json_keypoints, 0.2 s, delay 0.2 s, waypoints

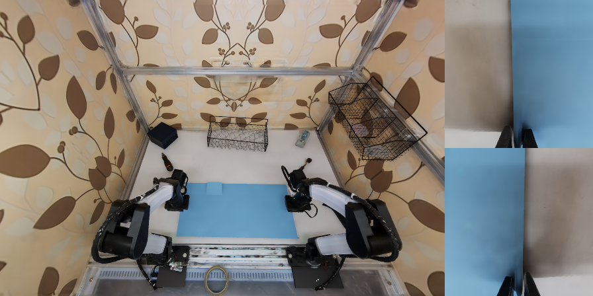R 195 -265 16, 2 2 -100, -1 -100 -2, 8. L 198 266 16, 4 0 -100, -1 -100 0, 8. Camera -134 60 880, 63 1 -77, 1 -100 0
{"right": {"points": [193.4, -267.1, 136.0, 195.5, -251.3, 16.2, 195.2, -279.0, 15.8]}, "left": {"points": [193.2, 266.0, 136.1, 198.1, 251.9, 16.2, 198.4, 279.8, 16.2]}}

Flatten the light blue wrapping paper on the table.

{"right": {"points": [194.6, -267.5, 138.8, 197.3, -245.3, 19.1, 197.3, -286.8, 18.6]}, "left": {"points": [192.0, 267.9, 138.4, 196.5, 246.2, 18.6, 197.0, 287.8, 18.3]}}
